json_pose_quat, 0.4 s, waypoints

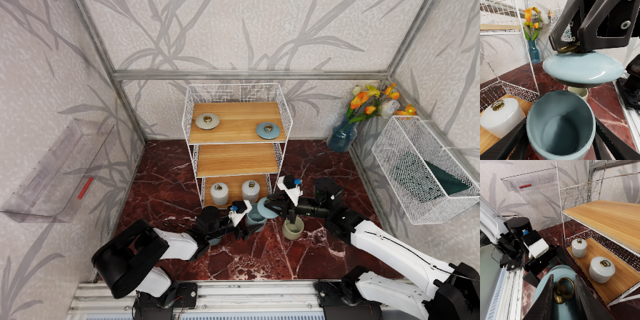R 231 -37 240, 30 91 -28, 92 -36 -17, 30. L 225 6 148, 39 -91 -17, -92 -39 0, 78. Camera -118 66 880, 63 -1 -77, -1 -100 1
{"right": {"position": [0.231, -0.037, 0.240], "rotation": [0.393, -0.687, -0.409, -0.455], "gripper": 0.030}, "left": {"position": [0.225, 0.006, 0.148], "rotation": [0.357, 0.638, -0.421, 0.537], "gripper": 0.078}}

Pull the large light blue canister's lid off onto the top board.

{"right": {"position": [0.227, -0.050, 0.294], "rotation": [0.370, -0.710, -0.370, -0.471], "gripper": 0.000}, "left": {"position": [0.218, 0.018, 0.119], "rotation": [0.333, 0.659, -0.391, 0.550], "gripper": 0.062}}
